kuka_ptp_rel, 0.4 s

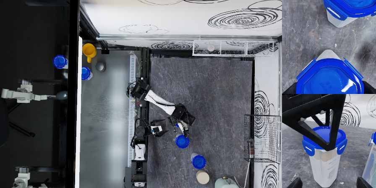R joints 90 113 45 50 71 17, 159 89 123, 95 31 -10, 31 -95 1, 73. L joints -29 83 68 -59 11 35, 248 125 153, 12 -30 -95, -91 -41 1, 86. Camera 23 256 2016, -1 2 -100, 100 2 -1

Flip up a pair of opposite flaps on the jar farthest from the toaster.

R: GRIP(72.3)
L: PTP_REL {A1 0.93, A2 0.68, A3 0.96, A4 -1.05, A5 1.38, A6 4.67}
L: GRIP(81.9)
